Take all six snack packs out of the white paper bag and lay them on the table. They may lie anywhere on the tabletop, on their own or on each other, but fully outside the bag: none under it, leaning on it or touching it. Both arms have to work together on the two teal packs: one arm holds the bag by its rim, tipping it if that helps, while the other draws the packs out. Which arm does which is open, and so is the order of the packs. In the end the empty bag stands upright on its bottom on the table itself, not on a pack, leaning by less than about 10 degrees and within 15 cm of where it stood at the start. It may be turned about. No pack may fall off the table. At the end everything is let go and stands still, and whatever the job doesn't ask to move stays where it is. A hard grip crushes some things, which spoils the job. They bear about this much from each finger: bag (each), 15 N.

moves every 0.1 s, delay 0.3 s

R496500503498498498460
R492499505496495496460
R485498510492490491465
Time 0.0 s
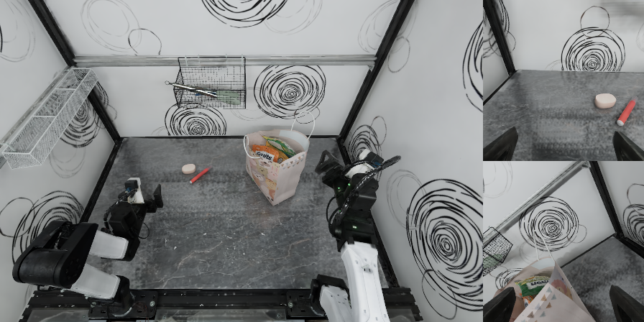C551 R576640365508511599582555487093 L415688373497514599600500503094

R477492513490486487486
R472489515489483484493
R470491514488482483500
R471495514487482483500
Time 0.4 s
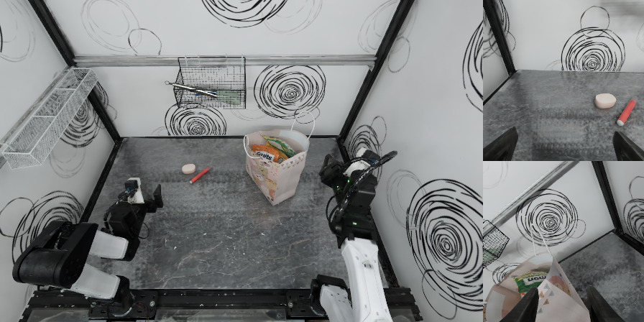C551 R574642368503519598585551487040 L415688373497514599600500503094

R472499513486482483500
R472500512485482483500
R472500511485482482500
R472500510485481482500
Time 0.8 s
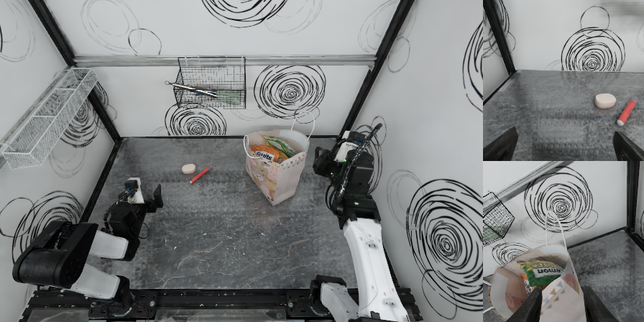C551 R565639374491531595593537497040 L415688373497514599600500503094

R473501510485481483500
R473503509484481483500
R473504508484481483500
R474504506485482484500
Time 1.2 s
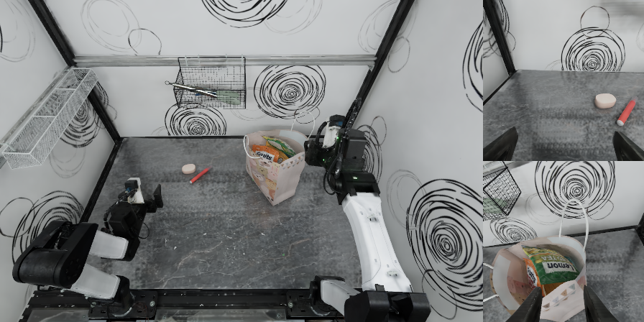C551 R557637380481546587597522510040 L415688373497514599600500503094

R478505503486484486500
R483506501488487487500
R490506498491491491500
R492506497492493492500
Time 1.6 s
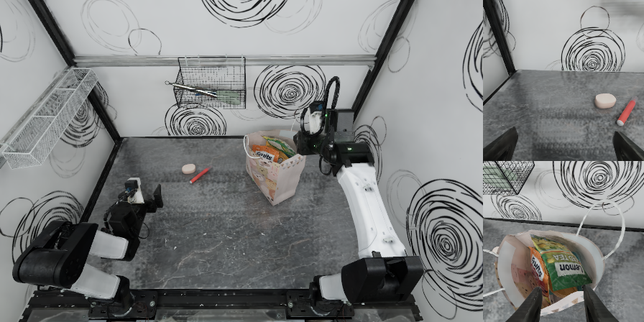C551 R549636385474560576596510524040 L415688373497514599600500503094

R493504498493494493500
R492501501494493493500
R492502502494493493500
R493503502494494493500
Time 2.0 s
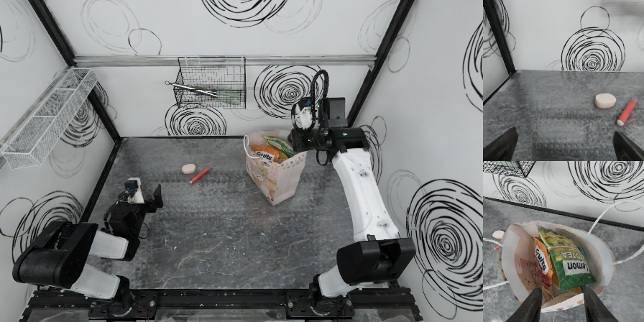C551 R546637385473567569595506532040 L415688373497514599600500503094

R492503501494494493500
R494503500495495494500
R497503498496497496500
R499503497497498497500
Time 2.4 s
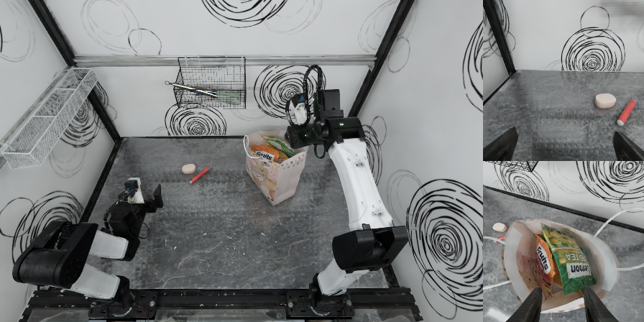C551 R544636387473572564593503537040 L415688373497514599600500503094

R500502497498499498500
R499501499
hold
hold
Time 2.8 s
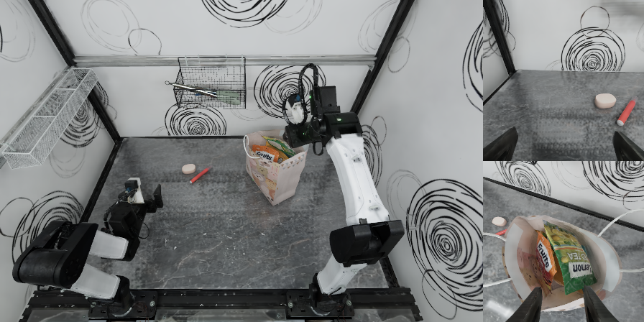C551 R543637387473574562592502538040 L415688373497514599600500503094

hold
hold
hold
hold
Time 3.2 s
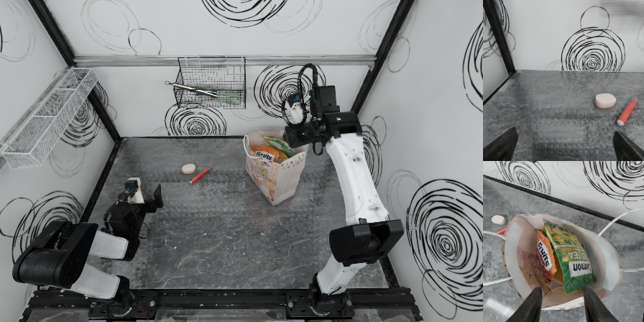C551 R543637387473574561592501539040 L415688373497514599600500503094

hold
hold
R498502502500499496500
R497504504500498492500
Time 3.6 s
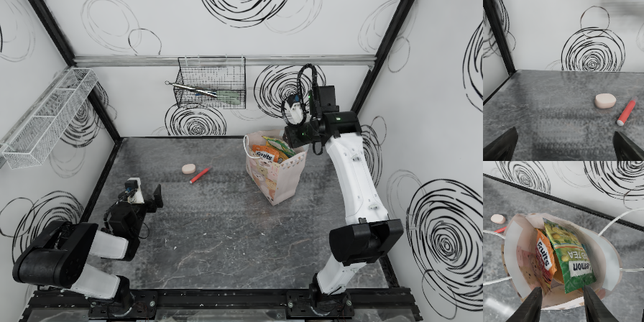C551 R543637387474575561592501539040 L415688373497514599600500503094

R494509508499497485500
R493514510498496480500
R494517511498496476500
R497518510498497474500
R500517509498497473500
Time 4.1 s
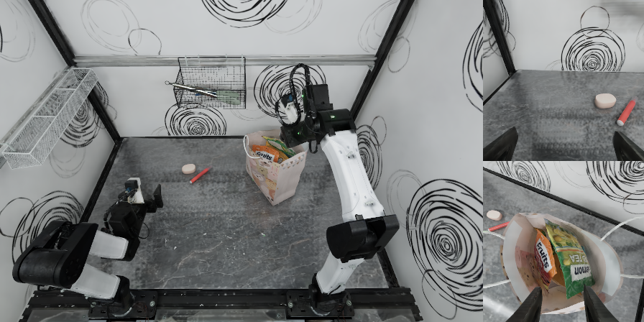C551 R540638389479577560590491543040 L415688373497514599600500503094

R501515510499497472500
R501515510499497472500
R501516510498498472500
R501516511498498472500
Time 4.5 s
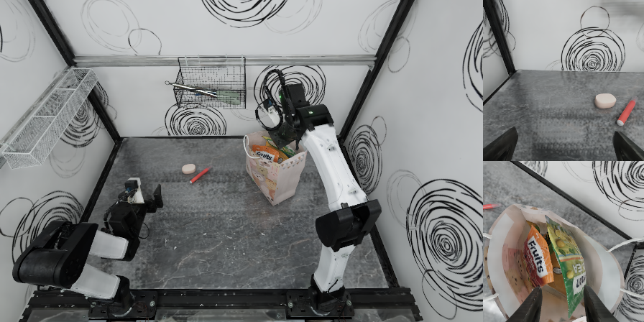C551 R535644393494581558582471549040 L415688373497514599600500503094

R502515511498498471500
R507519509496498475500
R512520506494499479500
R515517503494500484500
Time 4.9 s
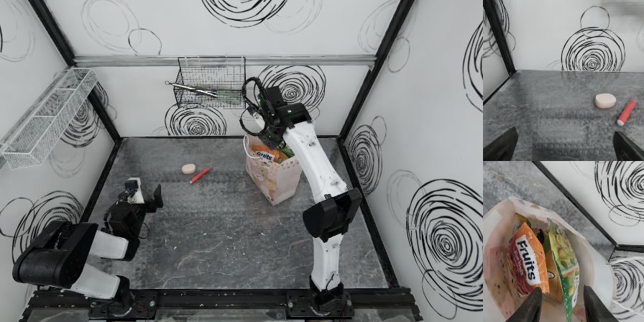C551 R532649397512581557569452554040 L415688373497514599600500503094

R515514502495501489500
R514511501495501492500
R513511501495502494500
R511512501495502495500
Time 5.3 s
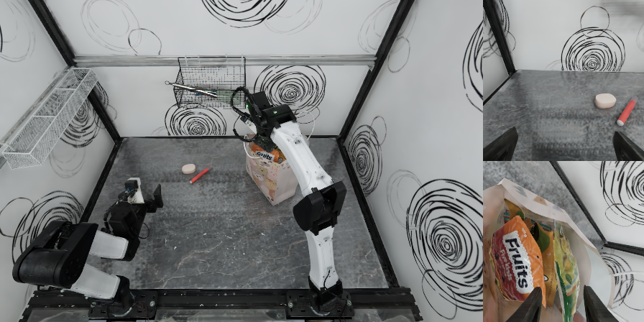C551 R533654399524581553559444559040 L415688373497514599600500503094

R512513500495502495500
R513512500495502496500
R513512500495502496500
R511511500495502496500
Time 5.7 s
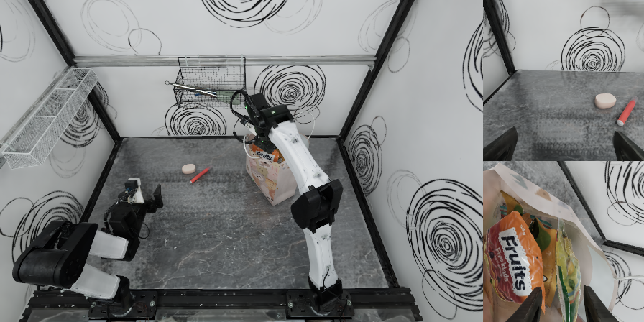C551 R533657399526582551556444561040 L415688373497514599600500503094

R509509500496502497495
R508505500498502497495
R508505499498502498494
R507506498497501498494
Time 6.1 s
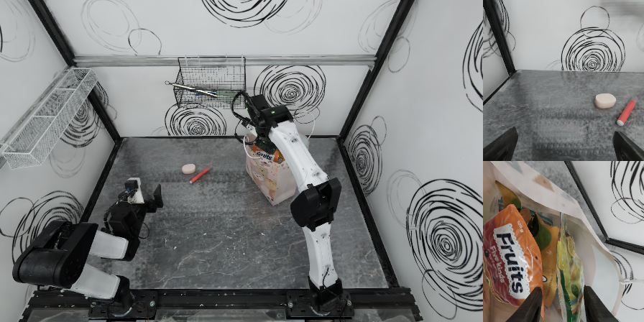C551 R534659400528583549556445562038 L415688373497514599600500503094

R507506498497501498494
R506506498497501498494
R506506498497501499494
R505506497497501499494
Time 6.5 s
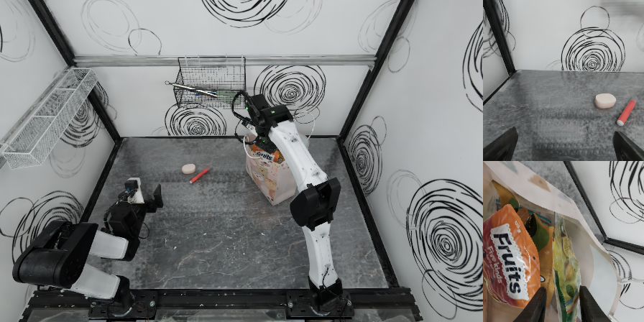C551 R535658400528582549555444562030 L415688373497514599600500503094

R504506497497501499494
R504506497497501499494
R503506498498501499494
R503505498498501499495
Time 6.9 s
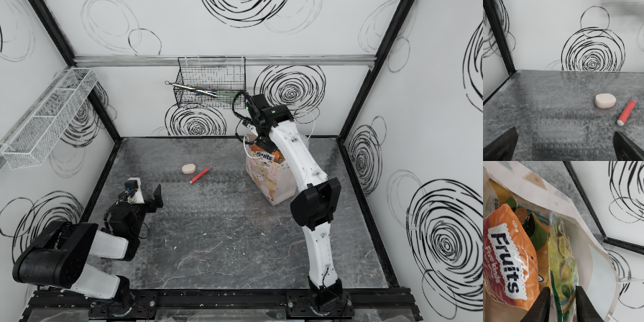C551 R535658400529582549555444562022 L415688373497514599600500503094

R502506498
R502506498
R501505498
R501505498
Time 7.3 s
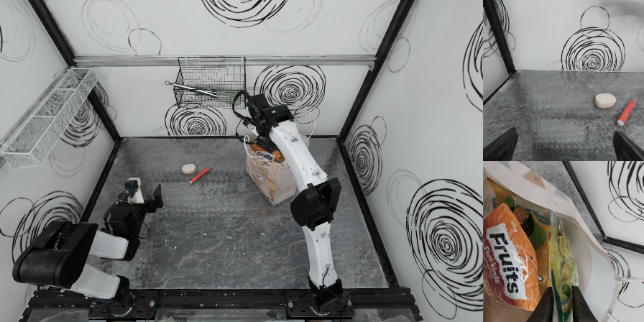C551 R536658400529582549555444561016 L415688373497514599600500503094

R501505498
R501505498
R501504498
R501504498
R501504498
R501504498
R501504498
R501504498
R500502497
R500501496
R500501496498500500494
R500501497498500500494
R500501497
R499501497
R499501497
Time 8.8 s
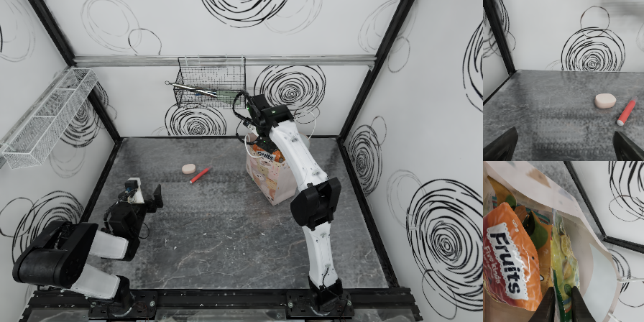C551 R536659400530582549555444562013 L415688373497514599600500503094

R499501497
R499495496501500501500
R498489495503500502500
R496476492508500504500
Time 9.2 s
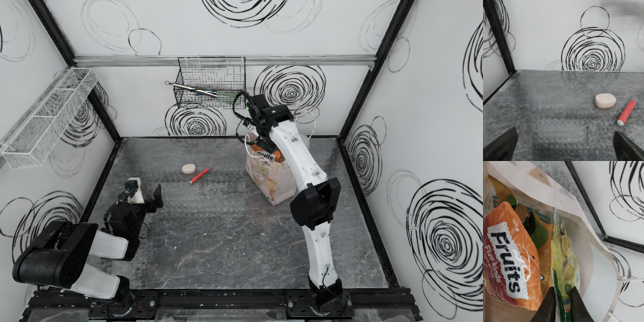C551 R536659400530583548555444562013 L415688373497514599600500503094

R494463490512500506500
R491445486517500508500
R488428484523500509500
R489412486528500511500
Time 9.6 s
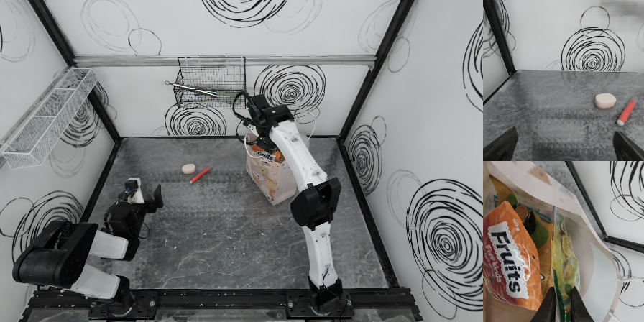C551 R536658399529583548556444562012 L415688373497514599600500503094

R488419492528500510500
R490413496531500511500
R494429501527501509500
R495420503530501510500
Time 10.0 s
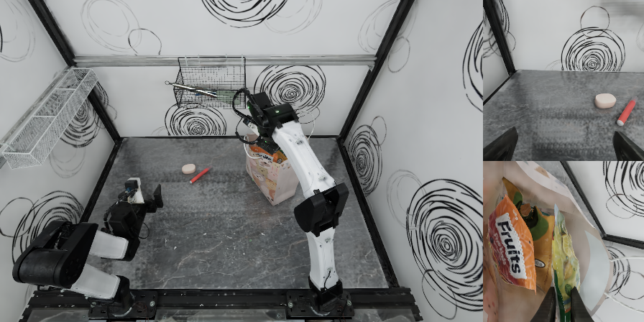C551 R534648393525581554558443558012 L415688373497514599600500503094

R494427504528501509500
R494414503533501512500
R494421504532501511500
R494425505530501511500
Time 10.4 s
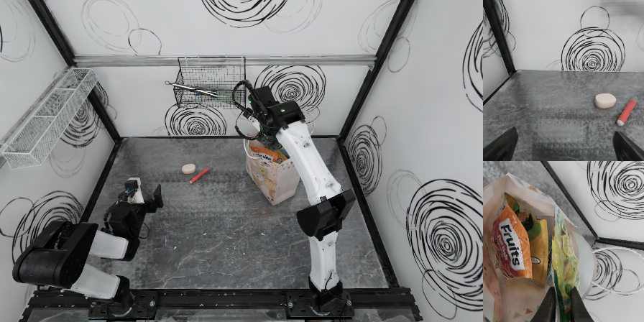C551 R534641392523577559560441554012 L415688373497514599600500503094

R494431506529501510500
R493437508527501509500
R493439508526501509500
R493440508526501509500
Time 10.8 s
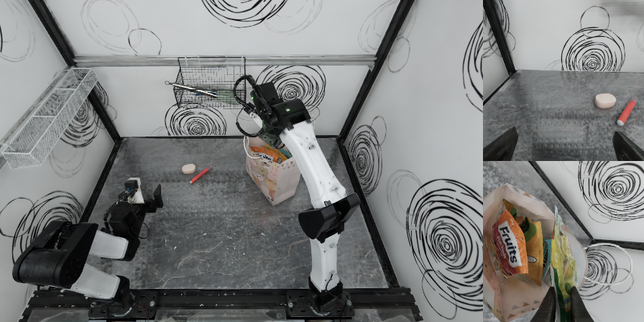C551 R534637391521575562561440551012 L415688373497514599600500503094

R494442508525501509500
R496446509524502508500
R498458511519502507500
R496480512511501505500
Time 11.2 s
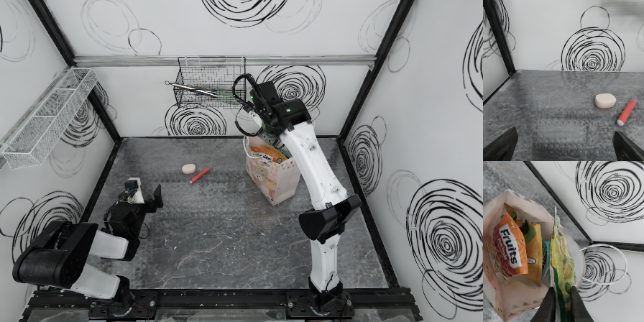C551 R533632391520571567562438548013 L415688373497514599600500503094

R492501513503500502500
R492512512
R493514509497499500500
R494513507497499500500
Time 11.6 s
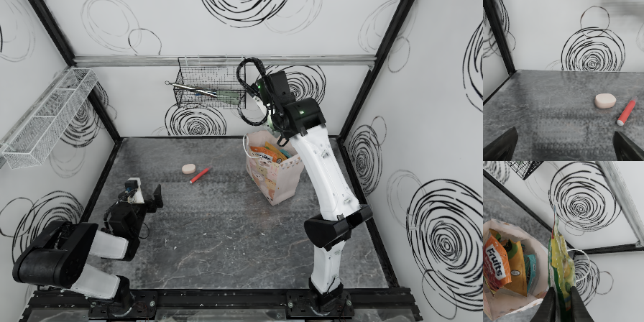C551 R534618391518558580567434533013 L415688373497514599600500503094

R496509503
R497505500
R498503499
R498501499
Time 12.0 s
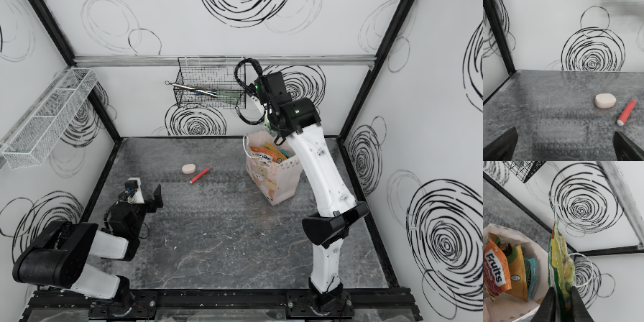C551 R533621394518559579567434534013 L415688373497514599600500503094

hold
hold
hold
hold
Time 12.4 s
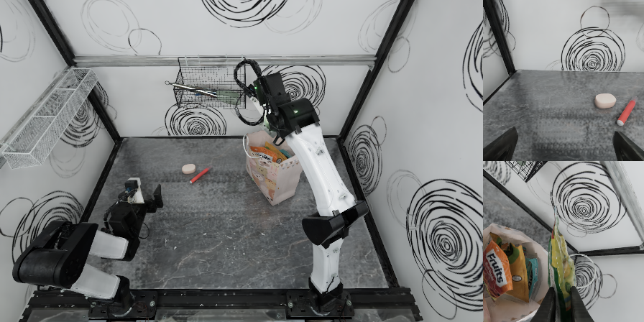C551 R533621394518560578567434535013 L415688373497514599600500503094

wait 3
R505501488501500496500
R508503478501501493500
R514502464503502489500
R519489459508503488500
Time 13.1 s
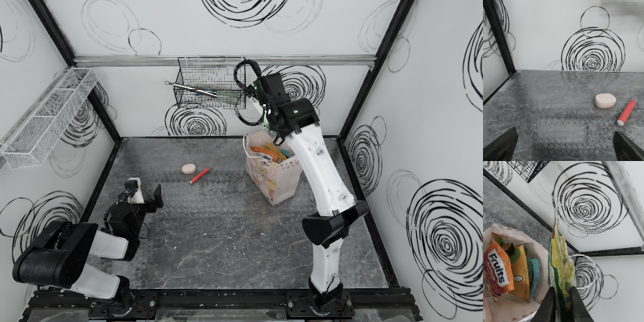C551 R532623394517560578566435536013 L415688373497514599600500503093

R523484457511504487500
R520481472511504490500
R520486474510505488500
R521492472508505486500
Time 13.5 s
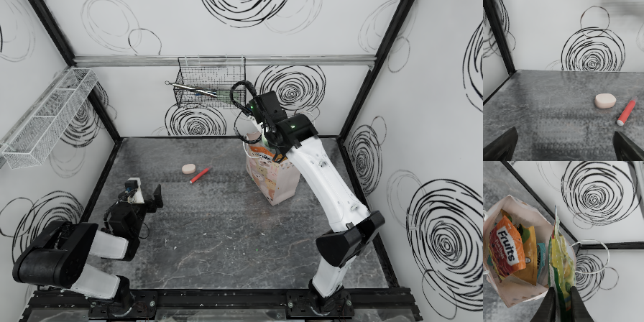C551 R534629381522560576559429539013 L415688373497514599600500503093

R522499463506505483500
R520494471506505487500
R523491470507506487500
R524494468507506486500
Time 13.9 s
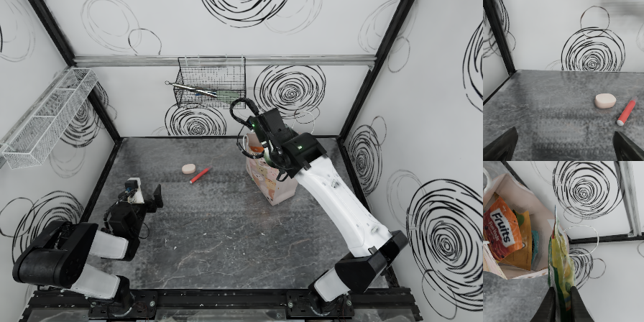C551 R537629371529554579551421535013 L415688373497514599600500503093

R525501461506506484500
R525505459506507484500
R526508459506508484500
R525509465505508484500
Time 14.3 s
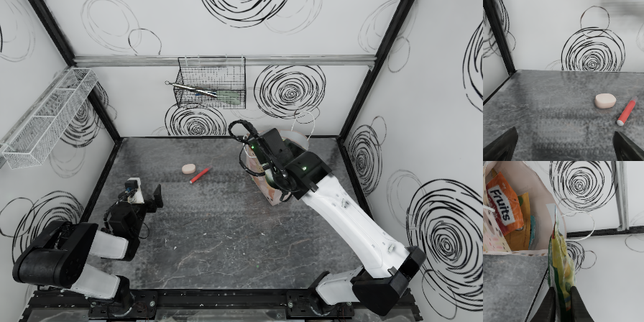C551 R540630361533547582543415531013 L415688373497514599600500503093

R524515468505508485500
R523519470505508485500
R522518473505507487500
R520521477505507488500
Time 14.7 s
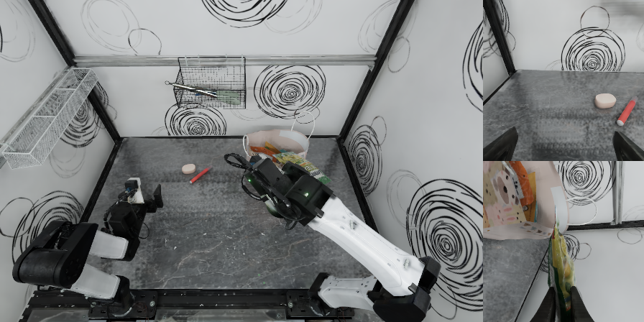C551 R543636350539541582535411528013 L415688373497514599600500503093

R518523480505506489500
R516523482505505489500
R513526486505504490500
R511527489505504491500
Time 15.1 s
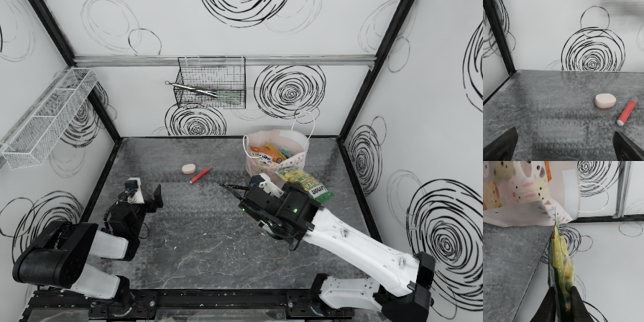C551 R545647342544539581530409527013 L415688373497514599600500503093

R508531491505503490500
R507517495504502491500
R506517495505501491500
R505519495505501493500
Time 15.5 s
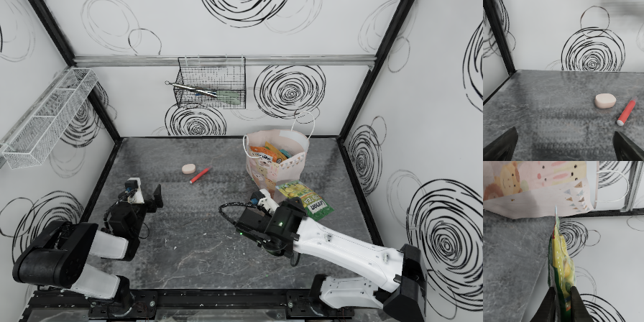C551 R545660338547538580529408527013 L415688373497514599600500503093

R504530494504500491500
R504519496503500491500
R503519496503500492500
R502522496503500493500
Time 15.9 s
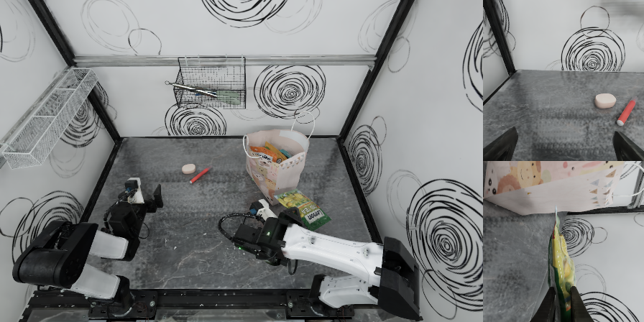C551 R545671335548537580527407526013 L415688373497514599600500503093

R503533493502499491500
R504522495501500492500
R503522495501500493500
R503525495501500494500
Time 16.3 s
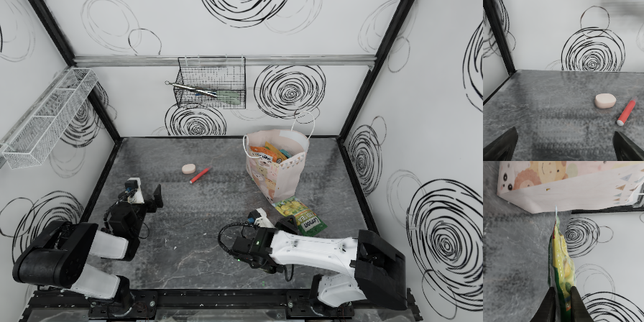C551 R544681334549535580526407525013 L415688373497514599600500503093

R504534493500499491500
R506538494500500492500
R505538497500500494500
R505532499501500495500
